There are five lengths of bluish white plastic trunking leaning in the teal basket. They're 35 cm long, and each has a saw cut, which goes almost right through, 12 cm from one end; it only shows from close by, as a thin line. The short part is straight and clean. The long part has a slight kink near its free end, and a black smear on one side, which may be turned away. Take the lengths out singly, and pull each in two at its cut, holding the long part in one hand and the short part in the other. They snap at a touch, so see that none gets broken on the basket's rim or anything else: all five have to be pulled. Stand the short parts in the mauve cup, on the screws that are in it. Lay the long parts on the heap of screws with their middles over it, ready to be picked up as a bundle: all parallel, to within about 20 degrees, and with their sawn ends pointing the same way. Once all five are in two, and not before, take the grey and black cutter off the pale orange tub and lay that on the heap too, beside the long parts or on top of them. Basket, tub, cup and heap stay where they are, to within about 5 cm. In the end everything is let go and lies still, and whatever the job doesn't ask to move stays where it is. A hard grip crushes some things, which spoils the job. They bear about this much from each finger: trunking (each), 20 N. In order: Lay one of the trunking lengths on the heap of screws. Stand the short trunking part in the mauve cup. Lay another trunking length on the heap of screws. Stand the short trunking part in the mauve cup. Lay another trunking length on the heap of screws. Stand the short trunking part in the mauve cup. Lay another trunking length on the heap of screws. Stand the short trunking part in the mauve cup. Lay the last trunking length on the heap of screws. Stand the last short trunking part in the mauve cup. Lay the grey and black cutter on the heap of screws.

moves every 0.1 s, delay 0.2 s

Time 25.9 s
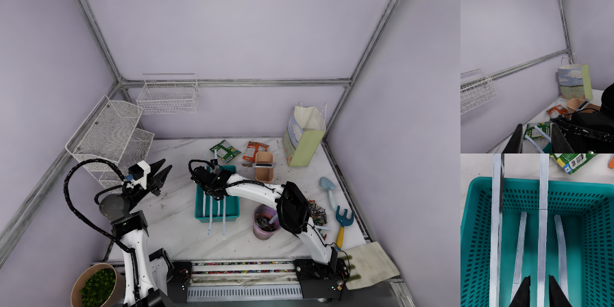C550 R484697366494580559599499512019 L449627346564482575577526441024

R503506507501504500500 L498506500497500497500
R503506506501503500500 L498507500497500497500
R503505506 L497507501497499497500
R502502506 L497506501497499498500
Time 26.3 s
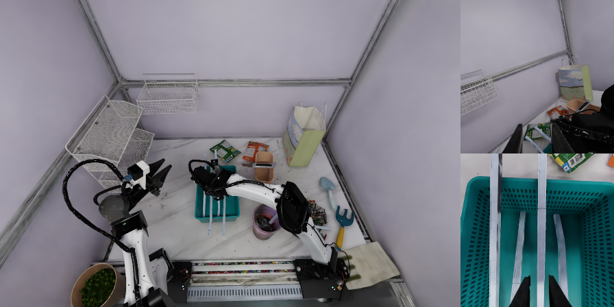C550 R484698366494580559599499511019 L449626345564481575577526441024

R502501504 L498503500
R501501503
hold
hold
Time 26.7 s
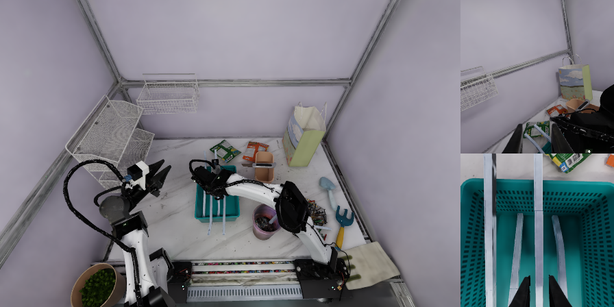C550 R485698367495580560600499509019 L448627346563482576578524442024

hold
hold
hold
hold
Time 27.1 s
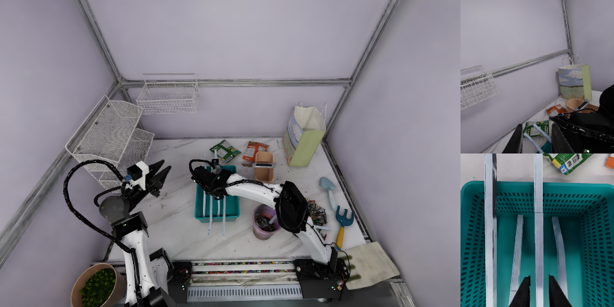C550 R485698368495580560600500509019 L448628345563482576578523441024

hold
hold
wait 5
R499503502501500500518
R498504505502500500518
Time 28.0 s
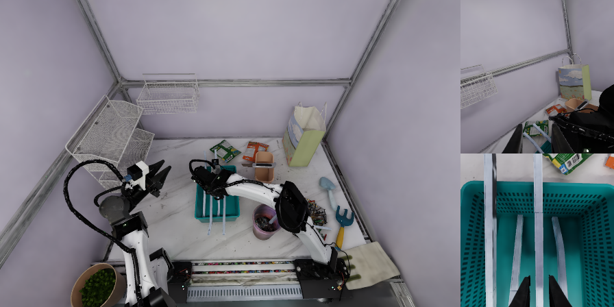C550 R485698368495580560600499509019 L448628345563482576578523441024

R497508509502500500510
R497510511
R497511512
R497511512
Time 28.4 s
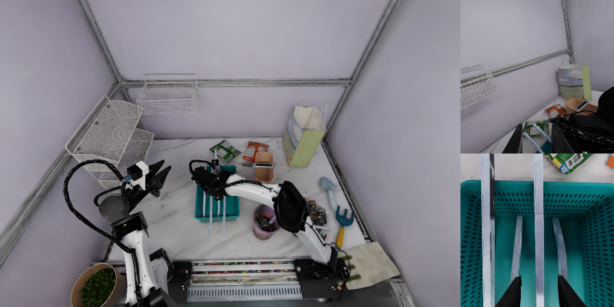C550 R484701369496579561600499508037 L448628345563482576578523441024

R496509512
R495509512
R496508509
R497506507
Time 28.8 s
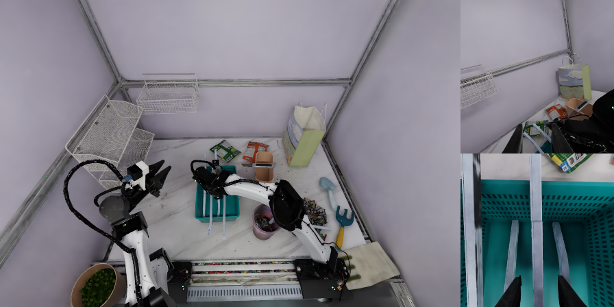C550 R485706373497579561600498508037 L448628345563482576578523441024

R497502503
R497500501
R496498500
R496497500
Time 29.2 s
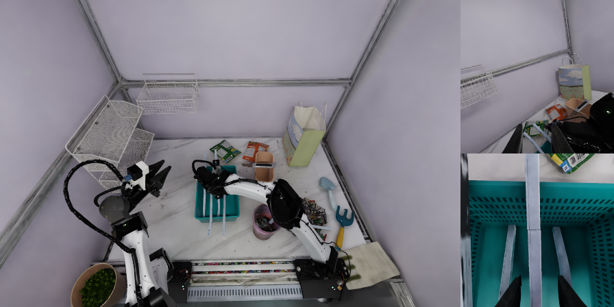C550 R485708375497579562600498507037 L448628345563482576578523441024

R496497500
R496497500
R496497500
R497497499
R497497499
